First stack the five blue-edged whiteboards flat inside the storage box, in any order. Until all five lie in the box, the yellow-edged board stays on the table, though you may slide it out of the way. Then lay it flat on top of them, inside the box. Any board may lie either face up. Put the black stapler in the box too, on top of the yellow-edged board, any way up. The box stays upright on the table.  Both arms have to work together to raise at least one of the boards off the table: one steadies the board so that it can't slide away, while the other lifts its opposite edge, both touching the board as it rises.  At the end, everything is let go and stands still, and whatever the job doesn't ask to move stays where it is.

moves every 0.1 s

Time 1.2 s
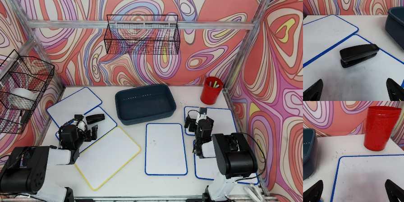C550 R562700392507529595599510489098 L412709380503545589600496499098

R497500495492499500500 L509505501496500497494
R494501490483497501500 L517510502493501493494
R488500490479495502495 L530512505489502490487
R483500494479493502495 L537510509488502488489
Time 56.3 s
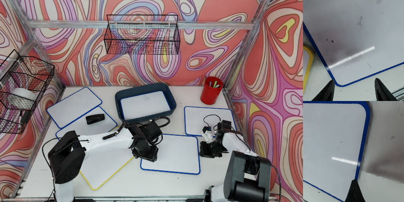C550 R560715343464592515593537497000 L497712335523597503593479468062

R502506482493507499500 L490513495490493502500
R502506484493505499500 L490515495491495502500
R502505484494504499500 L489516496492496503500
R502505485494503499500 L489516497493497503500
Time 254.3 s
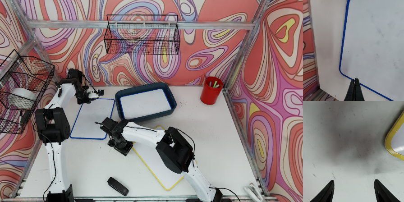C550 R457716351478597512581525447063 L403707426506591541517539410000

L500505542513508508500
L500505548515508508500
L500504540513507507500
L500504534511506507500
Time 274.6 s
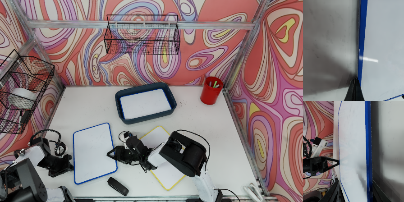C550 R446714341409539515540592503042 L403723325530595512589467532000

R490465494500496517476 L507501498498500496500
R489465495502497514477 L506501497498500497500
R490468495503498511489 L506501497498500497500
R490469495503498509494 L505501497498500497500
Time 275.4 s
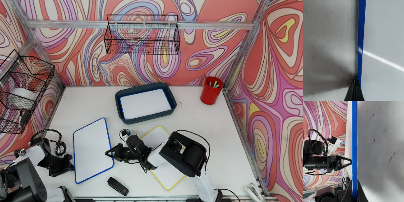C550 R443706341405528513528596503006 L404723325531594512589467532000

R501496499501501500495 L501502497
R501496499501501501495 L501501497
R501496499 L501501497
R501496499 L501501497
R501496499 L501502497
R501497499 L500502497
R502497499 L500502497
R501496500 L500501497
R501497500 L501501497
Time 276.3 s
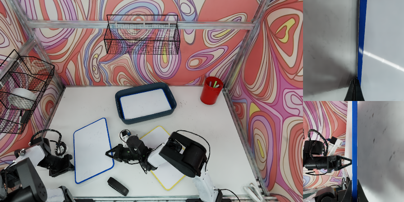C550 R443706340405528514528596503006 L404723325531594512589466532000

R501497501 L501502497
R501497501 L501502497
R501497501 L501502497
R500497501 L500501497
R500497501 L500501497
R500497501 L500502497
R500497501 L500501497
R500497501 L500502497
R500498500 L500501497
R500498500 L500501497
R500498500 L500502497
R500498500 L500502497
R499498500 L500501497
R499498500 L500501497
R499498500 L500501497
R499497501 L500501497
R499495502 L500501497
R499489501 L500496497
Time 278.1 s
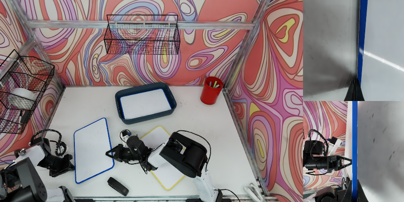C550 R444705340405528514529596503006 L404723325532594512588466532000

R498483501 L500492497
R499473501 L498483498499500502500
R499464502 L495475501500500504500
R498451502 L480467501502500505500
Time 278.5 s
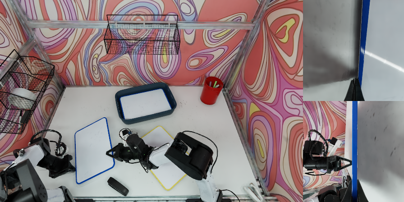C550 R445701339406532513532595502006 L405719323534593509587464533000

R496441504502500504495 L467464498502500506500
R496436510501504502495 L469474494501499505500
R498437515500508500495 L478484492500500505500
R500451516499509499495 L488492492499501504500
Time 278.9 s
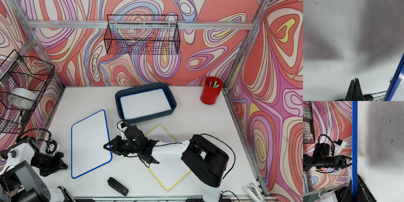C550 R445684341406531516532595502006 L399713323534593512586464536000

R502460522498512499495 L487494495499500505500
R503465527497516499495 L484494497500499506500
R503464531497517500495 L483493499501498507500
R504459539498521502495 L481493499501497507500
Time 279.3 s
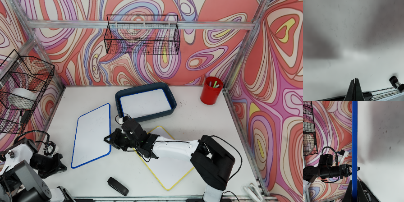C550 R446678347411537527537593495006 L399712321535593512584463539000

R504456545499524504495 L480492499501496507500
R503464536500520504495 L482492500501498507500
R505471538500521504495 L482492500501498507500
R506477540499523503495 L482492499501497507500
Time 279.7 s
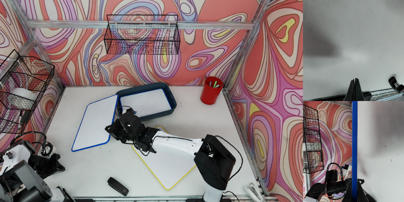C550 R448671356418539543537592487006 L397712320535593514582463543000

R508478547499527503495 L480492498501496507500
R509480552500529503495 L479492497501496507500
R512487552499530502495 L479491497501496508500
R515494550498531501495 L480491497501496508500
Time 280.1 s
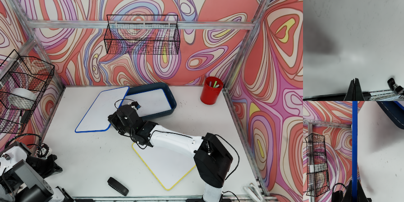C550 R451666369431539562532592478006 L395711319534593516579463548000

R518495548499531501495 L480491497500496508500
R520492547500531501495 L480491496500495508500
R523490545501531502495 L479491496500495508500
R525488544502532502495 L479491495500495508500
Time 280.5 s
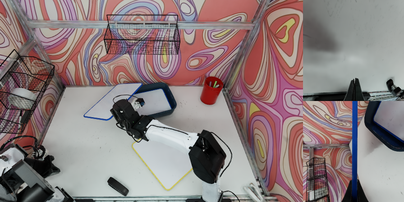C550 R457664380451540577527591470006 L392710318533593518576463553000

R527488540503532502495 L482491497500497508500
R528489538503532502495 L484492498500499508500
R531489535504532502495 L486493499500500508500
R533490534505532502495 L486493499500500508500
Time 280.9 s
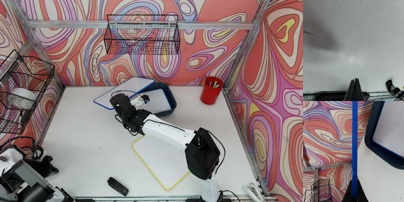C550 R464660389473538588518592466006 L392710318533593518575463555000

R534492531506532502495 L486493499500500508500
R534494529507533502495 L486493499500500508500
R532504528508532503495 L488494499500500507500
R530514528508531503495 L493497499500501504500
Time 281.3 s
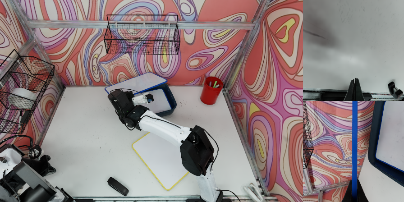C550 R473658397497533594508594468006 L389708318527594519577467555000

R523524522506524502495 L497500499
R515526517505518501495
R509521511504512502495
R506518509504509502495
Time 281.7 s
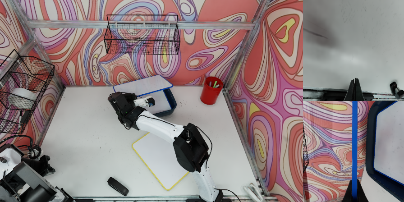C550 R477664400509531595504595469006 L388708318526595518578468554000

R505520508503508501495
R505521508502507500495
R505522507502507499495
R506521507502507499495
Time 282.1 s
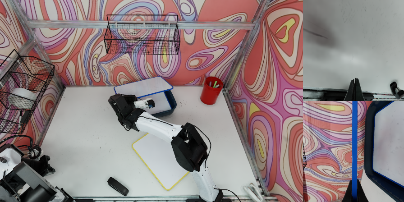C550 R477668401510531595504595469006 L388708318526595518578468554000

R506519507502507499495
R506519507501507499495
R506518507501507499495
R505515506502506499495
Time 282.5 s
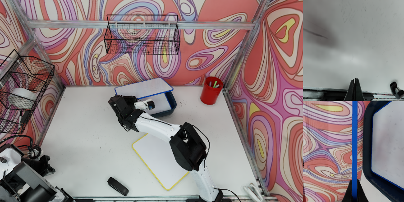C550 R477670401511531594503595469006 L388708318526595518578468554000

R505513506502506499495
R505511505502506499495
R505511505502506499495
R505511505502506499495
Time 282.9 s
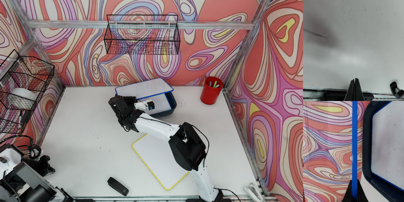C550 R477671402513530594503595469006 L388709318526595518578468554000

R504509504501505499495
R504505503501503500495
R503498502
R501495501
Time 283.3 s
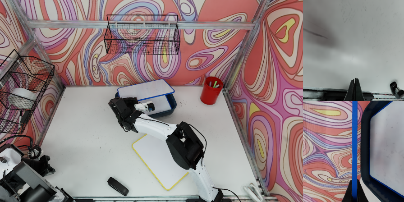C550 R478674403516529594503595470006 L388709318526595518578468554000

R500497500
R499498499
R499498499
R499498499
R499498499
R499498499
R499498499
R499498499
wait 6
R500513501
R500527503
